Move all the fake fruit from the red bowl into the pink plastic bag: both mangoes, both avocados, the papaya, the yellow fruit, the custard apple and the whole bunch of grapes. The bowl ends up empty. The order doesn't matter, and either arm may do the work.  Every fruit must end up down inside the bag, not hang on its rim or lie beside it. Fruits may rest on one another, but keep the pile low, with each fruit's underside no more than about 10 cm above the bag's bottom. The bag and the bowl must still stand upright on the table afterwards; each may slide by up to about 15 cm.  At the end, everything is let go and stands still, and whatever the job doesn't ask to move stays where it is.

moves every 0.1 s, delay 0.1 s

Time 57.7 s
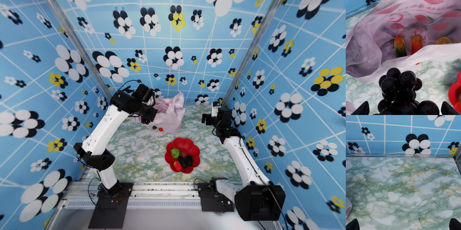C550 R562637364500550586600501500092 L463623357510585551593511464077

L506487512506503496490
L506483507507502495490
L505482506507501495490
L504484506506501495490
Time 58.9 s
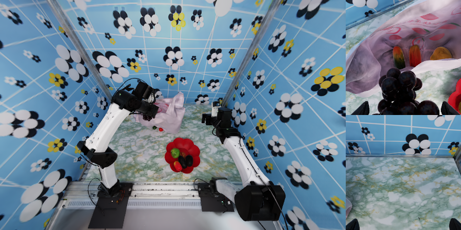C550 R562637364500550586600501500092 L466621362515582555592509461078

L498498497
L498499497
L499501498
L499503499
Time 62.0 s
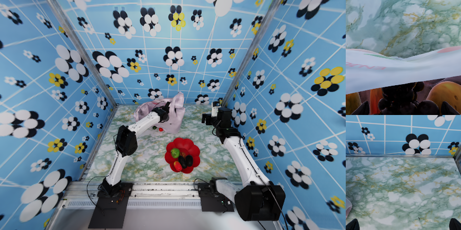C550 R562637364500550586600501500092 L492676384516586549590508456078

L502519498497498502490
L502517498497499502490
L501512498
L500505499
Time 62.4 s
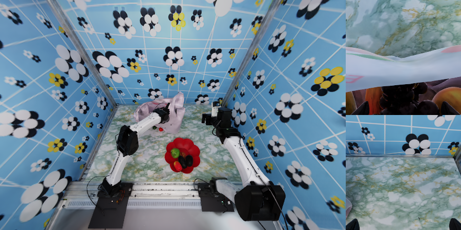C550 R562637364500550586600501500092 L493679383515587547590508457078

L499502499
hold
hold
hold
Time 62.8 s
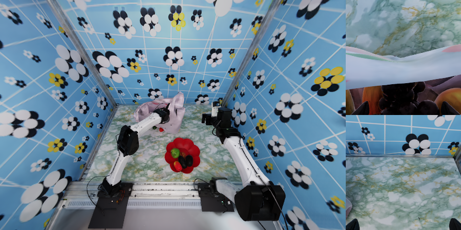C550 R562637364500550586600501500092 L493680383515587547590508457078

hold
hold
hold
hold
L500497500500500500515
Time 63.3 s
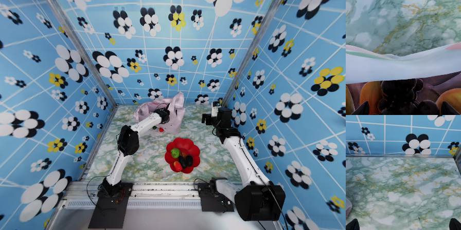C550 R562637364500550586600501500092 L492681383514588546590508457078

L501496501501500499515
L501496501501500499514
L501497501
L501497501
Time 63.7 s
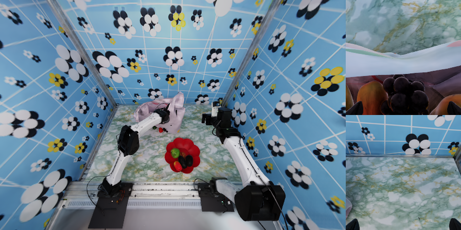C550 R562637364500550586600501500092 L492681383513588546590509457091

L501497501
L501487501
L501477501502500499500
L499459501503500498500
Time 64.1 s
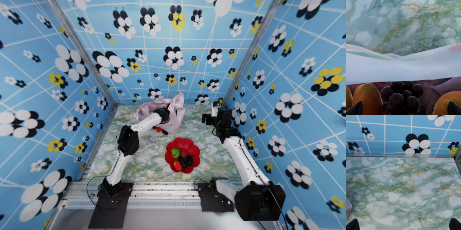C550 R562637364500550586600501500092 L493680383514587546590508458091

L496450499504500498500
L486437497505500498500
L477427496506500497500
L468414492508499495500
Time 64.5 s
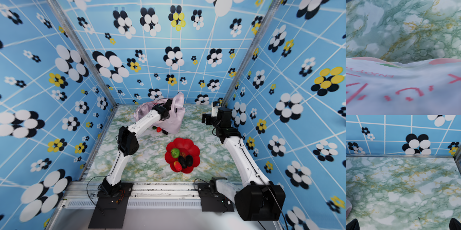C550 R562637364500550586600501500092 L493668384516585550590507458091

L463403489510498493500
L464406473507495490500
L470415458502492488500
L480438437493488487500
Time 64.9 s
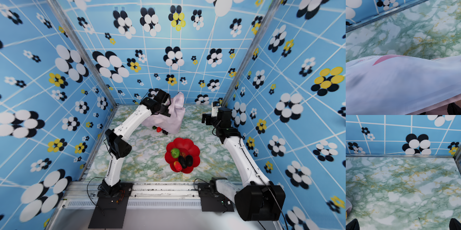C550 R562637364500550586600501500092 L484642381520579558593504463091

L488458423485484487500
L502488415477481489495
L509509414472479491495
L515531422471478495495
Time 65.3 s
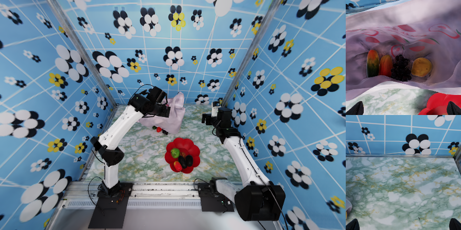C550 R562637364500550586600501500092 L484629361522582552596489476089

L518542430472478498500
L521550439474479501500
L525553445476480503500
L528557451478480504500
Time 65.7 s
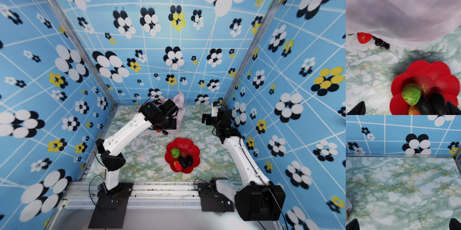C550 R562637364500550586600501500092 L493639339517593534598483496086

L529563452477481507500
L525559456479483508500
L521551460481484507500
L514536468486486505500
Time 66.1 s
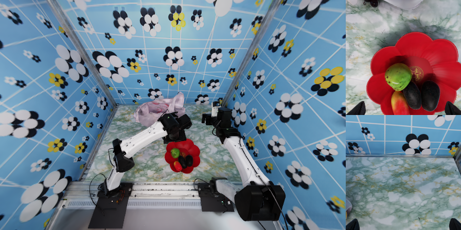C550 R562637364500550586600501500092 L504657325508598517599489513086

L510523475489488504500
L504511485493492503500
L499506491495495503500
L492505494496497504500
